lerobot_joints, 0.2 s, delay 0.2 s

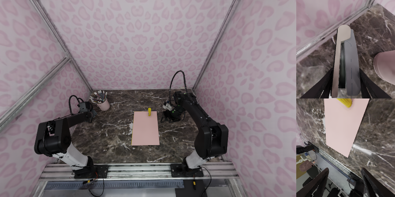R joints 6 96 83 -82 -29 -9, 271 -188 160, -14 48 -87, 22 -84 -50, 73. L joints 12 101 53 -4 -17 -29, 405 445 41, 50 40 -76, 71 -70 10, 54. Camera -47 -60 802, 64 0 -77, -1 -100 0
{"right_j1.pos": 6.3, "right_j2.pos": 96.2, "right_j3.pos": 83.4, "right_j4.pos": -82.2, "right_j5.pos": -28.7, "right_j6.pos": -9.2, "right_grip.pos": 82, "left_j1.pos": 12.2, "left_j2.pos": 101.3, "left_j3.pos": 53.0, "left_j4.pos": -3.8, "left_j5.pos": -16.7, "left_j6.pos": -28.8, "left_grip.pos": 61}

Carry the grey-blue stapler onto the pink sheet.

{"right_j1.pos": 6.3, "right_j2.pos": 96.2, "right_j3.pos": 83.4, "right_j4.pos": -82.2, "right_j5.pos": -28.7, "right_j6.pos": -9.2, "right_grip.pos": 82, "left_j1.pos": 11.6, "left_j2.pos": 98.0, "left_j3.pos": 53.1, "left_j4.pos": -2.8, "left_j5.pos": -18.5, "left_j6.pos": -29.5, "left_grip.pos": 50}
